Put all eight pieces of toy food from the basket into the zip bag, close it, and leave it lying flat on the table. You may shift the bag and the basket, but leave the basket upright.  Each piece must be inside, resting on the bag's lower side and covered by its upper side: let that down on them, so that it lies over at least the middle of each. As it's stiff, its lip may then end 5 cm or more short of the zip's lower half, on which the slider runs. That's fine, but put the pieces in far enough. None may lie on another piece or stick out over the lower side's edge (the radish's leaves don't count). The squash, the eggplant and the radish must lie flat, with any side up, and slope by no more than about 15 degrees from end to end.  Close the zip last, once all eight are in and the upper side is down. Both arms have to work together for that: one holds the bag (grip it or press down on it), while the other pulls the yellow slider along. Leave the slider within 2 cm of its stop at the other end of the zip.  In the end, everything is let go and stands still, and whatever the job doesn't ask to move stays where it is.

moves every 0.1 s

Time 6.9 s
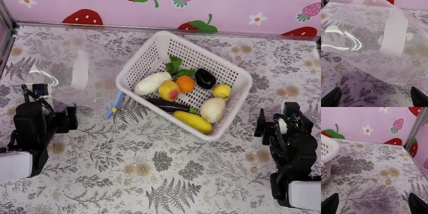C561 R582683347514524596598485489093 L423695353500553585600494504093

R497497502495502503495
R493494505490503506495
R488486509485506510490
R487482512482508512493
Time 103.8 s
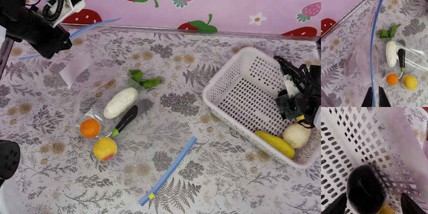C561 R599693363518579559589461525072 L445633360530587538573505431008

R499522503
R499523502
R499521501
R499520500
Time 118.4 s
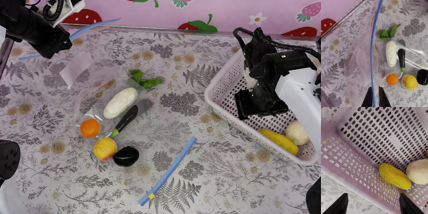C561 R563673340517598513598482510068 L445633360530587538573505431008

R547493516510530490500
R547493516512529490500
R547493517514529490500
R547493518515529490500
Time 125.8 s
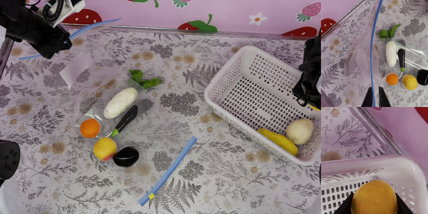C561 R613681357551584519567475430050 L445633360530587538573505431008

R500448491
R499474486
R500484489
R501484495
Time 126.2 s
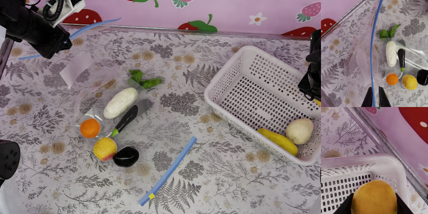C561 R613676355551585515567472431050 L445633360530587538573505431008

R501483499503501498490
R501482500504501498490
R502482501505501498490
R502482501505501498490
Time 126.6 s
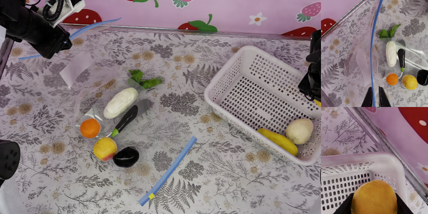C561 R613675354551585515567472431050 L445633360530587538573505431008

R502484502504501498490
R502489502503501499490
R501496501
R501502498
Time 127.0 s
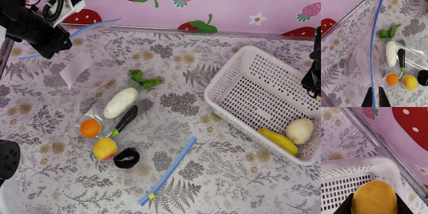C561 R613671355551584518566475429050 L445633360530587538573505431008

R501503498
R501502499
R500503499
R500503499
R500503499
R500503499
R500503499
R500503499
R500502499
R500502499
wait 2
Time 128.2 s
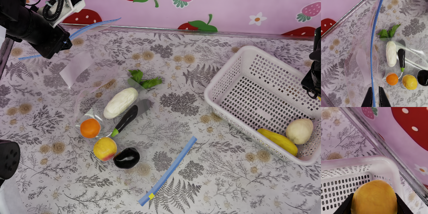C561 R613671355552584517566474429050 L445633360530587538573505431008

hold
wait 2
R487499494500496500490
R473499488499494501490
R463496484500491501490
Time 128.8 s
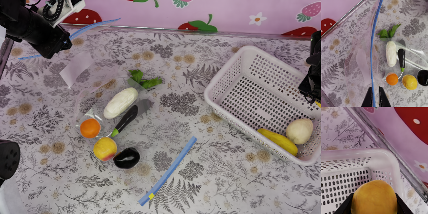C561 R609673351551584516568472432050 L445633360530587538573505431008

R456490487502490502490
R456491486502490502490
R458493485501491503490
R457496483500491503490
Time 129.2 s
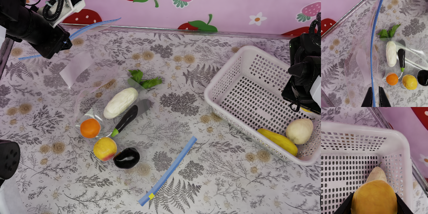C561 R596669347548584523575474440050 L445633360530587538573505431008

R456498482499491504490
R456498481499491504490
R456498480499491504490
R456499479498491505490
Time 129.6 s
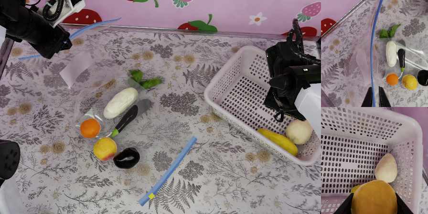C561 R582668342545585528581475448050 L445633360530587538573505431008

R455499479498491505490
R456499479498491505490
R455500478497492505490
R456500477497492505490
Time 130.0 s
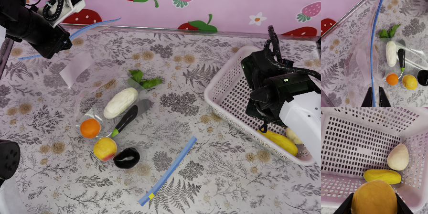C561 R569667337539586533587477457050 L445633360530587538573505431008

R456501477496492505490
R457502476496492504490
R457503476496492504490
R457504476497492504490
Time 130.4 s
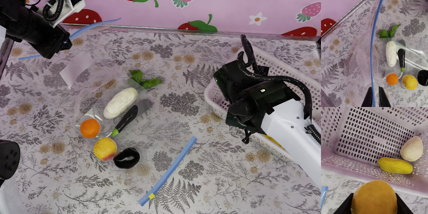C561 R555666331534587536592478466050 L445633360530587538573505431008

R458505476497492504490
R458507475498492504490
R459509476498492503490
R459512476498492502490
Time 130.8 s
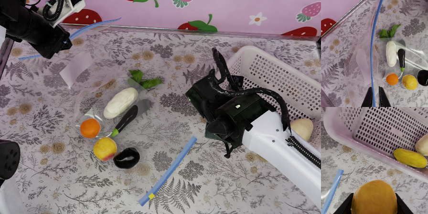C561 R541668325528587539595480477050 L445633360530587538573505431008

R459513478499492502490
R460517479499492502490
R460519481499492501490
R460521482499492500490
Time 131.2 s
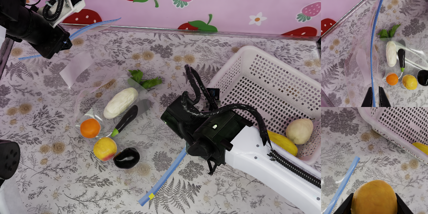C561 R528670319522588543597482487050 L445633360530587538573505431008

R458522483500492500490
R459521483500492500490
R459521484501493499490
R460520484501493499490
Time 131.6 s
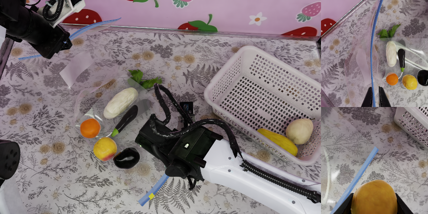C561 R515676313517588545598482497050 L445633360530587538573505431008

R459519485502493499490
R457515486502492500490
R455513487503492501490
R454512487503492502490
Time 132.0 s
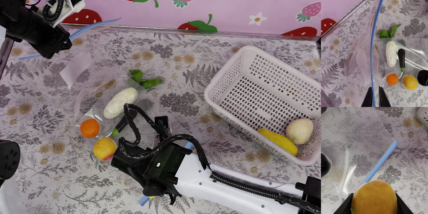C561 R503681307513587547598482506050 L445633360530587538573505431008

R454513486503492501490
R455514485503492501490
R454514485503491501490
R458519488503492501490
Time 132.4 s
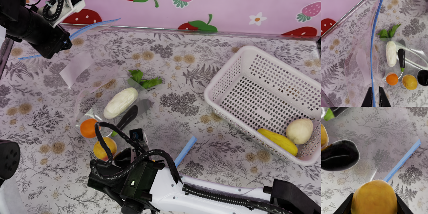C561 R490685302508587550597482516050 L445633360530587538573505431008

R463521492503493500490
R471520496502495500490
R479520502502496500490
R485518505502497500490
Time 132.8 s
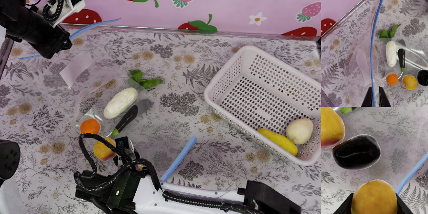C561 R483691301505586551597483519050 L445633360530587538573505431008

R488518506502497500490
R492520505501497498490
R495521504501497497490
R498521503500497496490
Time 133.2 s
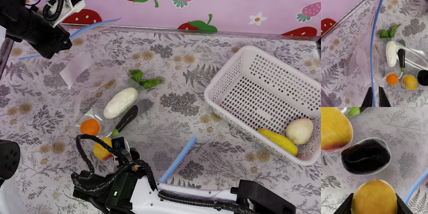C561 R480694302502585552597485520050 L445633360530587538573505431008

R499518503500498496490
R500517504500498496490
R501518505500498496490
R502520505500498496490
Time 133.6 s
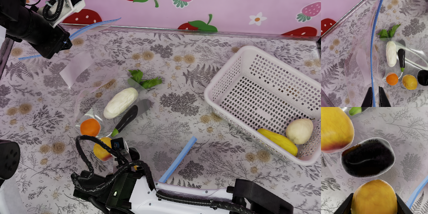C561 R480696302501585552597486521050 L445633360530587538573505431008

R502518504500499496490
R502515502500499496490
R501512502500499496490
R502511502500499496490
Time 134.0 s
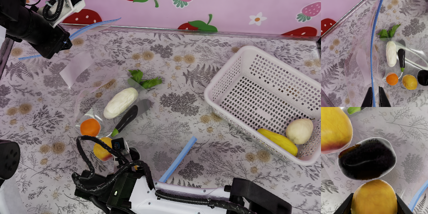C561 R480697303501585552597486521050 L445633360530587538573505431008

R502511502500499496490
R502511501500499496490
R502510501500499496490
R501505501
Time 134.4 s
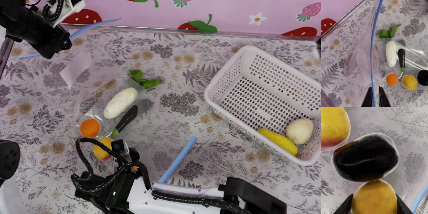C561 R480700303504585552596483522050 L445633360530587538573505431008

hold
hold
hold
hold
hold
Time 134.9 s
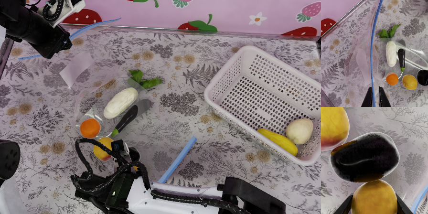C561 R481700303504585552596482522050 L445633360530587538573505431008

R499499500500500500514
R499499500500500501514
R499499500500500501513
hold
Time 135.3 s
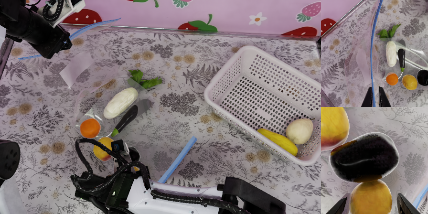C561 R481700303504585552596482522062 L445633360530587538573505431008

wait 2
R499485493
R499470485
R508453483499501500500
R518440482498503501500
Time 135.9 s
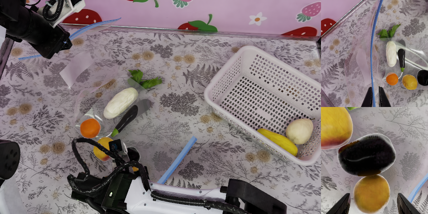C561 R481695301505585552596481522062 L445633360530587538573505431008

R533447492497506502500
R542460501496508501500
R547477506495508500505
R552490508493509498505
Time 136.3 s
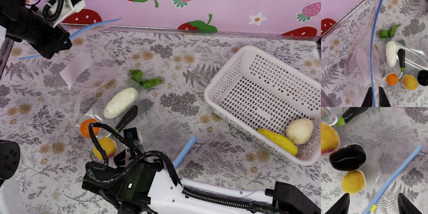C561 R491681303507585552597483516065 L445633360530587538573505431008

R551494507492508498500
R546491505491507500500
R544489505491506500500
R544490504491505500500
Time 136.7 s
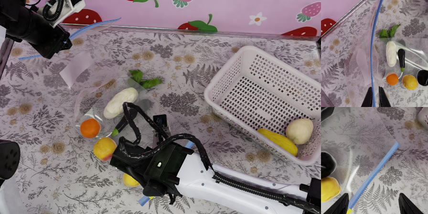C561 R505678308512588547598483506067 L445633360530587538573505431008

R545492504491504500506
R545493503491504500506
R544492503491504500505
R542492503491504500500
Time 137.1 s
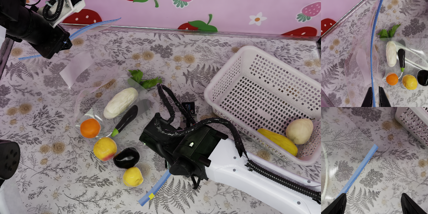C561 R520674313516590541599483498073 L445633360530587538573505431008

R542493502491503500500
R542494502491503500500
R542494501491503500500
R541493501491503500500
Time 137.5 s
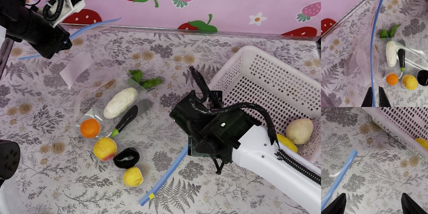C561 R534671318520591536598482490073 L445633360530587538573505431008

R540493501491502501505
R539493502491502501505
R537492503492502502505
R535492505493502502500
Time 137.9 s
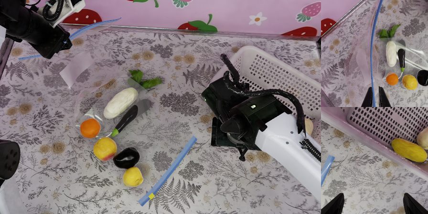C561 R549670321525593527596479484079 L445633360530587538573505431008

R534491507494502503500
R534491508495503503500
R533494508494503503500
R533497509494502502500
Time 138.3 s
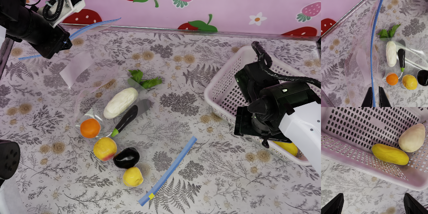C561 R563667325527594522595478476080 L445633360530587538573505431008

R532502510494502502500
R532505510494502502500
R532506511494503502500
R531505513495503502500
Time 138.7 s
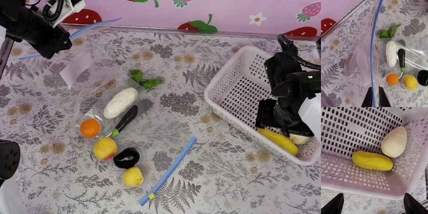C561 R577669329530594515592475470080 L445633360530587538573505431008

R529504514496503502500
R525504513496502502500
R519503511497501503500
R514502509498500503505
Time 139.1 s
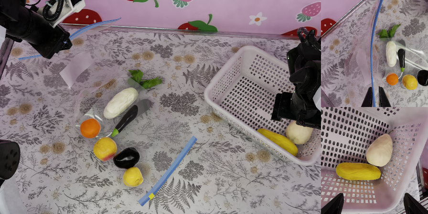C561 R588670333532594510590473466081 L445633360530587538573505431008

R511502506498500503505
R508502506498500503500
R506502505499500503500
R504502504499500503500
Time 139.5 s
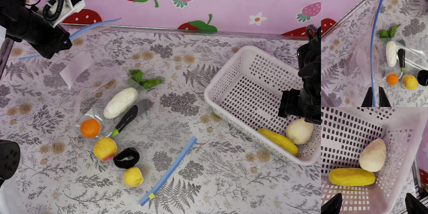C561 R593670334533594508589472464084 L445633360530587538573505431008

R503502503499500503500
R502501504
R500502503499499503500
R500501503
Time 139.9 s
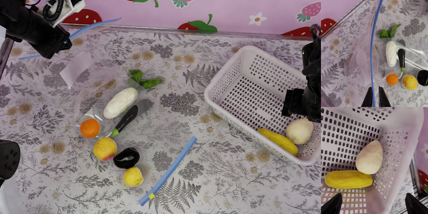C561 R595671335533594507589472464084 L445633360530587538573505431008

R500501503499500503500
R499501503
R497501501
R495501499499499503500
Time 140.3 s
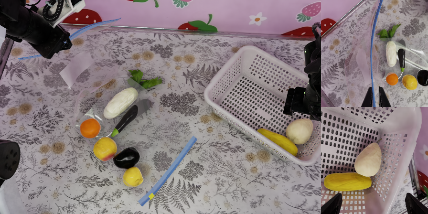C561 R596671336533594507589472464084 L445633360530587538573505431008

R495501499499499503500
R495501499499499503500
R495501499
R495501499
R496501500
R497501500
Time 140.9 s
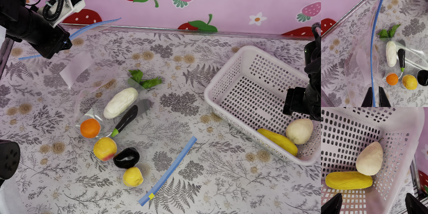C561 R596671336531595507589473464084 L445633360530587538573505431008

R498501500
hold
hold
hold
